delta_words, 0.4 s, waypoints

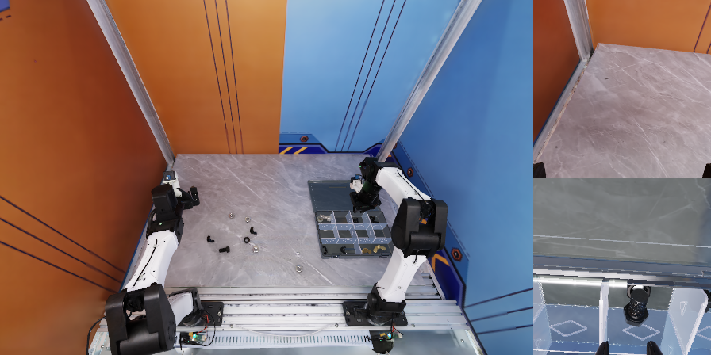R 378 780 480, -1 100 -1, 100 1 8, 26. L -330 662 494, -20 41 89, 98 4 21, 95. Camera 875, 0 76 65, 100 0 0

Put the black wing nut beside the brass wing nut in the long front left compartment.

R left 78 up 17 near 14 tipaway 2 ccw 6 tipleft 1 L left 41 up 73 near 10 tipnear 1 ccw 6 tipright 2
